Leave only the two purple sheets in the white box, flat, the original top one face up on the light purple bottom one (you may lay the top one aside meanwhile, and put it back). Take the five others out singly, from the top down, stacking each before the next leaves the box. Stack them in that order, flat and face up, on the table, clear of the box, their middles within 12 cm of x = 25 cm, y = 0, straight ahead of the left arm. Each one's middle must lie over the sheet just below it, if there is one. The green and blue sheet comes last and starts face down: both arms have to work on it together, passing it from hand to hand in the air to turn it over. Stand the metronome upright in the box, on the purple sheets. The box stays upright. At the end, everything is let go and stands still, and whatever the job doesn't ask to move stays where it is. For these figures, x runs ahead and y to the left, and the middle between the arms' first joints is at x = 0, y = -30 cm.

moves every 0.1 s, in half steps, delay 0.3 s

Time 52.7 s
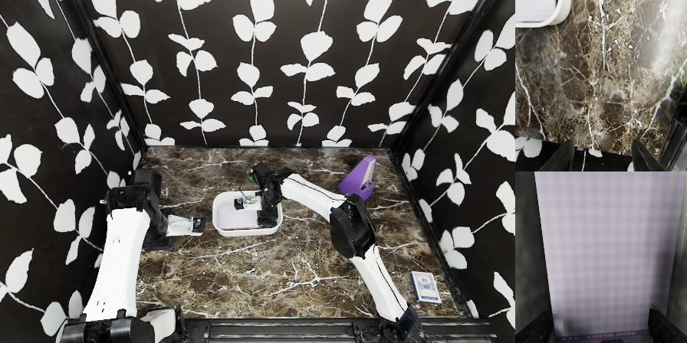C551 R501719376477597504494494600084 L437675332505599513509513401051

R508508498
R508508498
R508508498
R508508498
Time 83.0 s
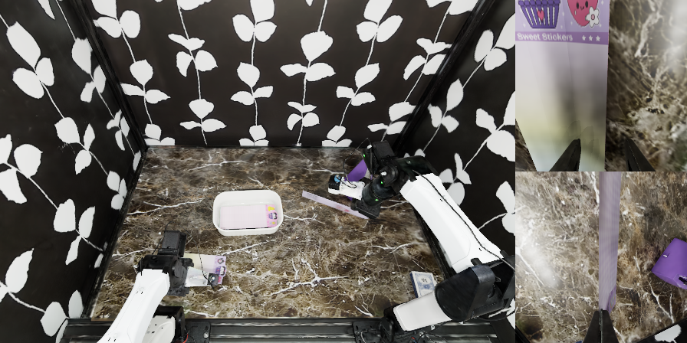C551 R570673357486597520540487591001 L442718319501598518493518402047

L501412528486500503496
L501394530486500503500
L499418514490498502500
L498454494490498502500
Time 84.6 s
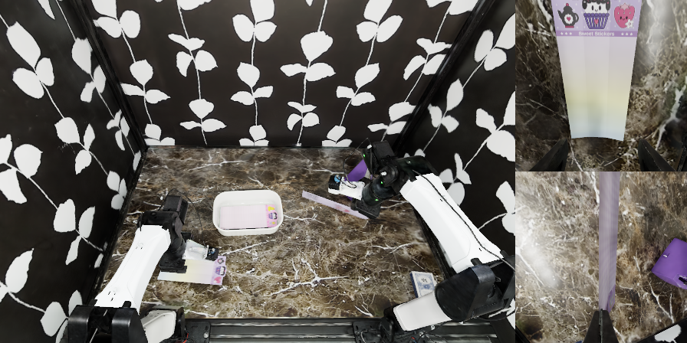C551 R570673357486597520540487591001 L442700327499600504493504400061

L515488519500500500494
L532476535500500500494
L559466565498498498494
L578468581496492498500
L592478594492486498500
L598490598492482500500
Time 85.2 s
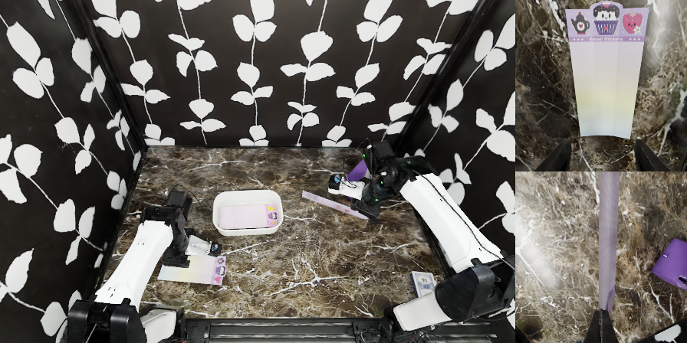C551 R570673357486597520540487591001 L447696332500600506490506401054

L601496600492478500507
L599500602490478500507
L599500602490478500507
L599502600490478500500
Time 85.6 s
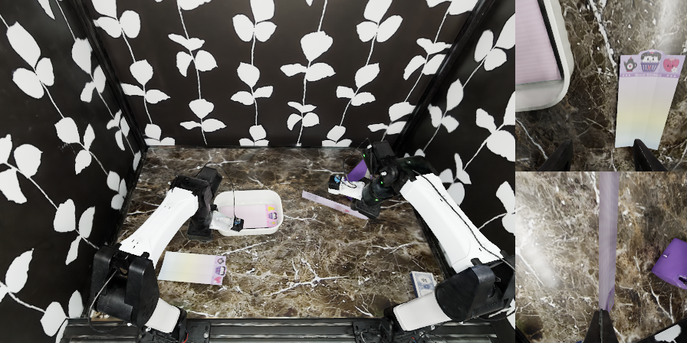C551 R570673357486597520540487591001 L464692350500600505493505400056

L586524580488480501508
L573546563484482503506
L541588530480488505513
L521618511478492505510
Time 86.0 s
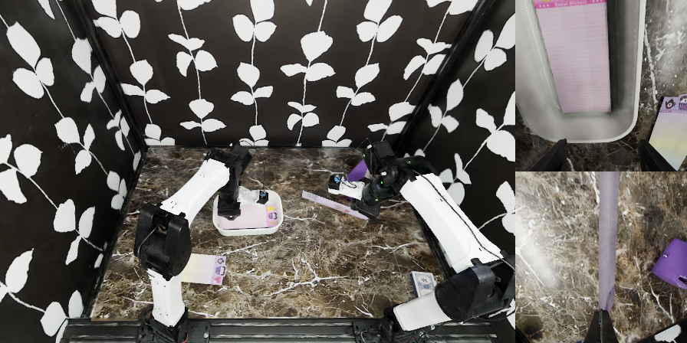C551 R570673357486597520540487591001 L481690370501600506501505400065

L506614494480494503510
L506598496486496501505
L508568500492498498500
L508546502494498496500
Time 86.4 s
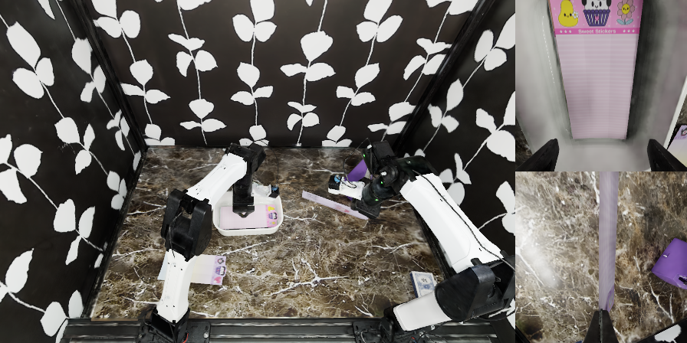C551 R570673357486597520540487591001 L486702374498600497505497400080

L506534500494498496500
L504532496492498498500
L502532494492498498500
L502532494492498498500
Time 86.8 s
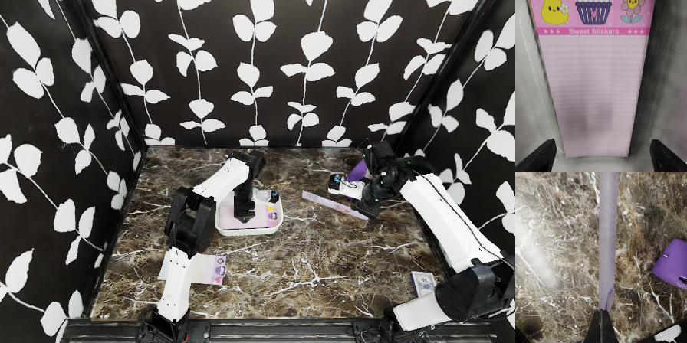C551 R570673357486597520540487591000 L487707374498600497506497400082

L502528494494500498500
L502520494
L500508496
hold
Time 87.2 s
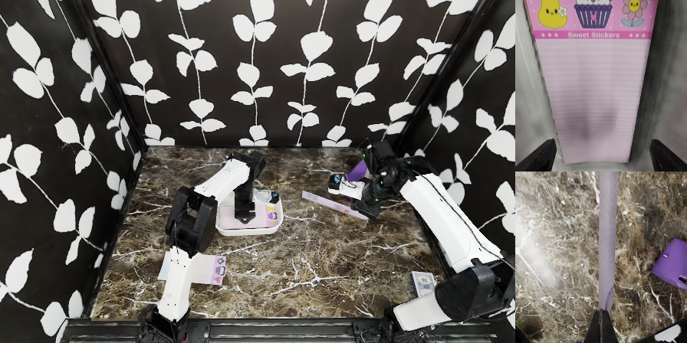C551 R570673357486597520540487591000 L487710374498600495506495400082

hold
hold
hold
L498502502504500500506
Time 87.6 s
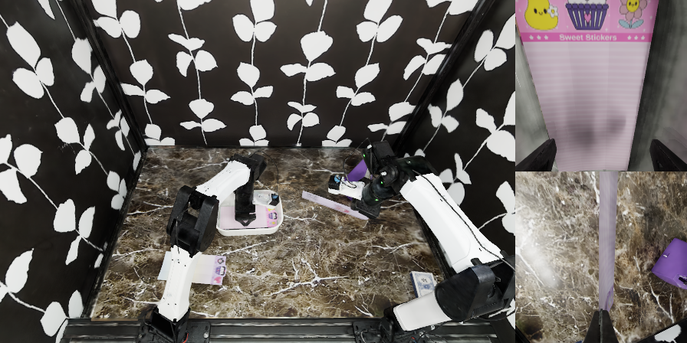C551 R570673357486597520540487591000 L487711373499600494506494400082

L498506506506502502506
L498514506506502502500
L500514510508502500500
L500512510508500500500
L500510510506500502500
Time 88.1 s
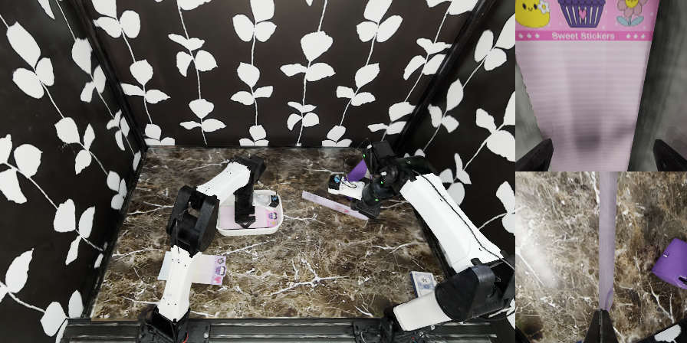C551 R570673357486597520540487591000 L487713373499600493506493400088

L500508510506500502500
L498510508
L496510506
L496512506
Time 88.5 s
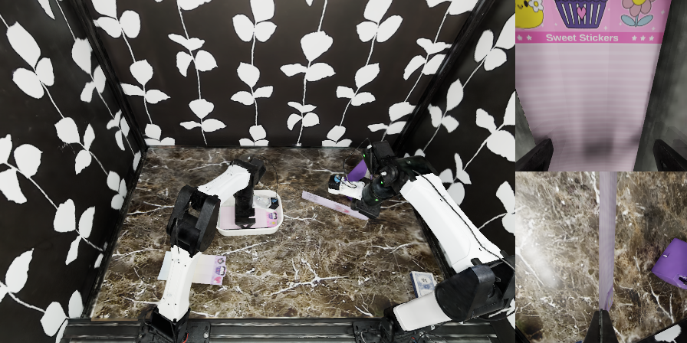C551 R570673357486597520540487591000 L487716373499600495506495400088

L498514506
L496516504
L496514504
L496512502
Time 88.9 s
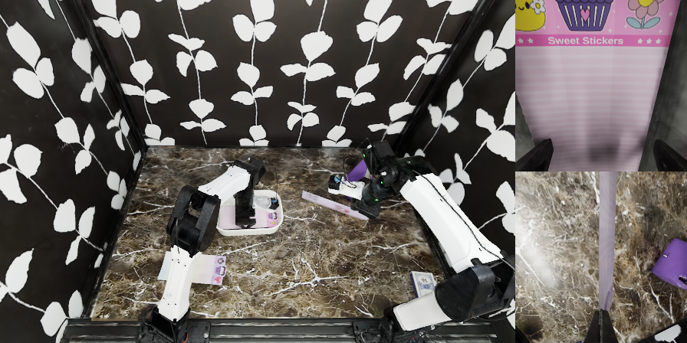C551 R570673357486597520540487591000 L488717373500600495506496400088

L496510502
L496510502
L496510502
L496510502
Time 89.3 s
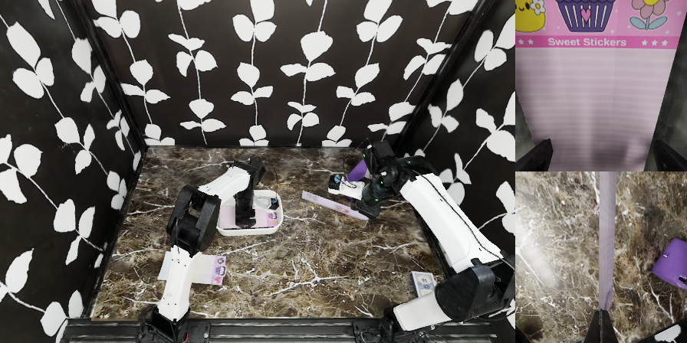C551 R570673357486597520540487591000 L488718374500600496506496400088

L494510502
L494510502
L496508500
L496508498
L498508496
L496508496
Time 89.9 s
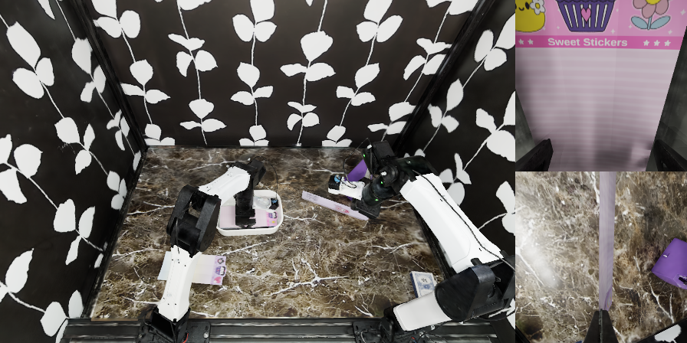C551 R570673357486597520540487591000 L487718374499600497506497400088

L498506496
L498506496
L498504494
L498504494498500500493
L498504492498500500493
L500504490
L499504488
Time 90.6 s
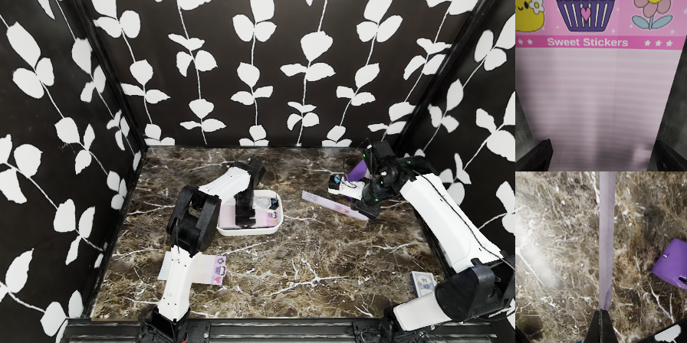C551 R570673357486597520540487591000 L487718375499600498506498400085

L497504488
L497504488
L497504488
L497504488
L497504488
L497504488
L498502492494500500505
L498502498492500500505
L498500498490500500505
L498500500488500499500
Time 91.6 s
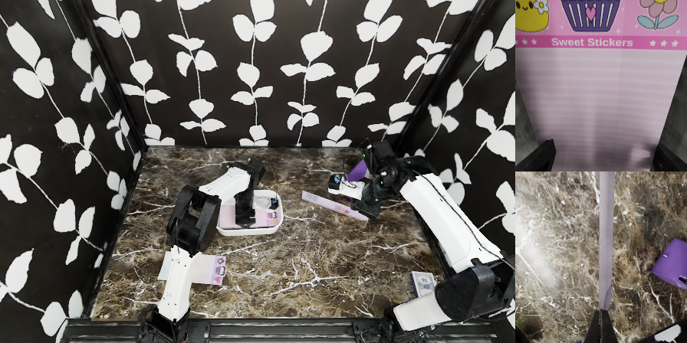C551 R570673357486597520540487591000 L487718375499600498506499400083

L498502496490500498490
L500502492492500496489
L499502486490500496490
L499502484486500497495
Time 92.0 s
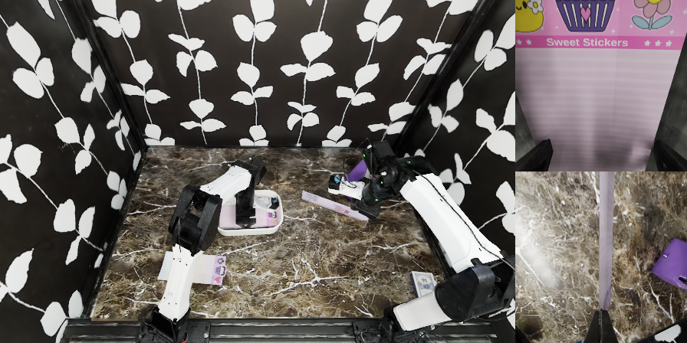C551 R570673357486597520540487591000 L487718375497600496506497400084

L499500482484500497493
L499500482482500497495
L499500482478500495493
L499500482476500495495
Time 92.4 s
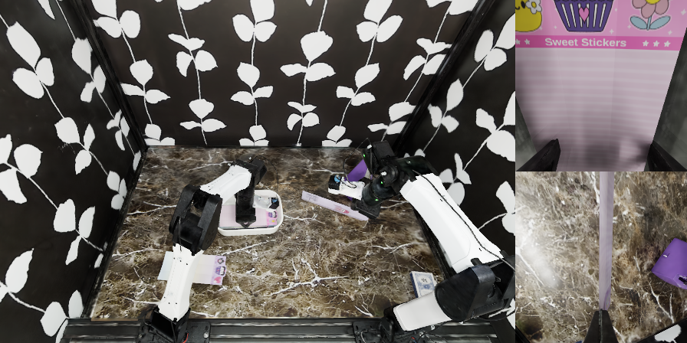C551 R570673357486597520540487591000 L487718374497600494506494400073

L499500484480500495500
L499502486484500495500
L499502486488500495500
L499502486488500495500
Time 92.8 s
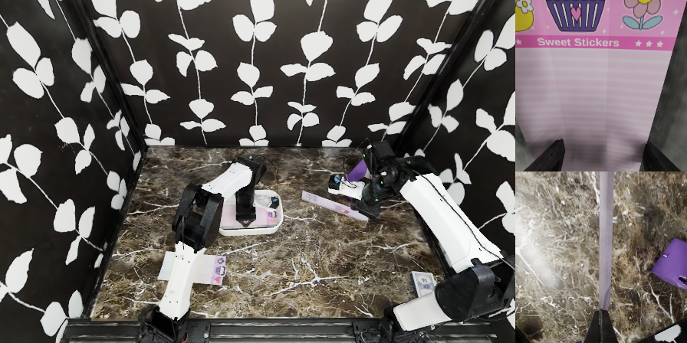C551 R570673357486597520540487591000 L487717374497599488506488401067

L499502486488500497500
L499502488490500496500
L499502486490500496500
L499504486490500496500
L499504486490500496500
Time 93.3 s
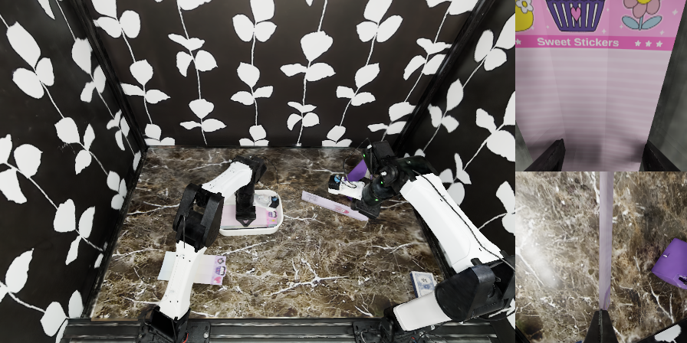C551 R570673357486597520540487591000 L487717374497599487506487401067

L500502492490500496505
L500502496490500496505
L498502496490500496500
L498504498492500496500
L500504498494500494495
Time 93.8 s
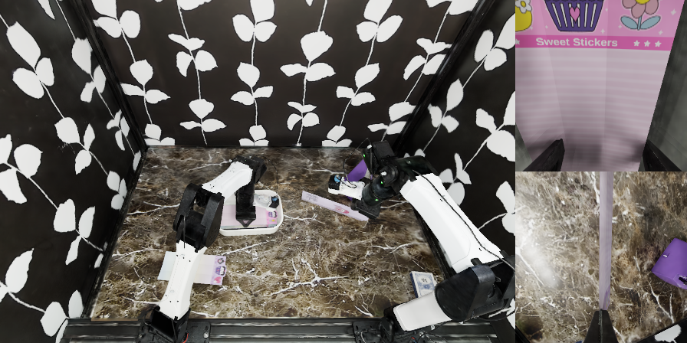C551 R570673357486597520540487591000 L487717373497599486506486401071

L500506496494500494495
L500504496494500494500
L500504492494502496500
L500504492494502496500
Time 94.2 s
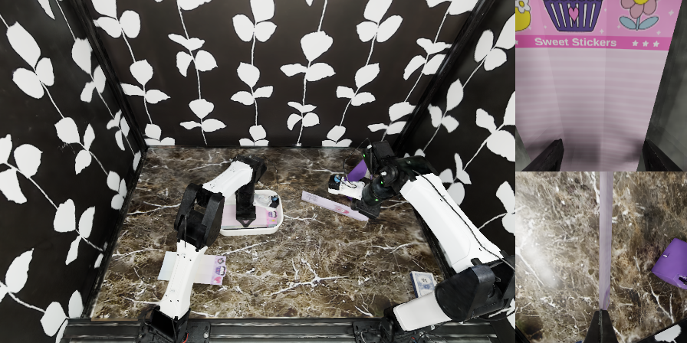C551 R570673357486597520540487591000 L487717374498599486507486401067

L500504492492500496500
L500504492492500496500
L500504492494502496500
L500504492494502496500
L500504492492500496500
L500504494490500496505
L500502494488500495505
L500502496488502495500
L498502498490502494500
L498504496492500494495
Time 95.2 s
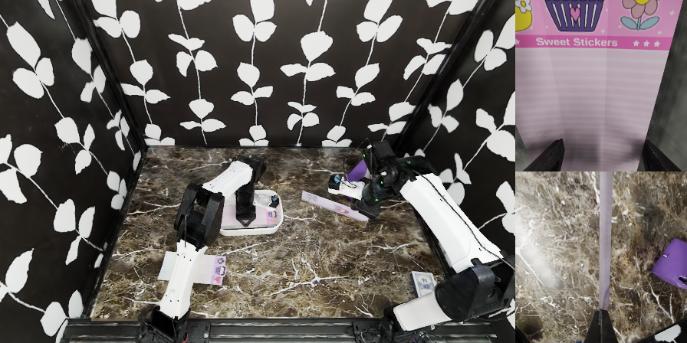C551 R570673357486597520540487591000 L487717373497599484507484401071

L500506496494500496495
L500504492490500496494
L499504488486500497500
L499502486480500495493
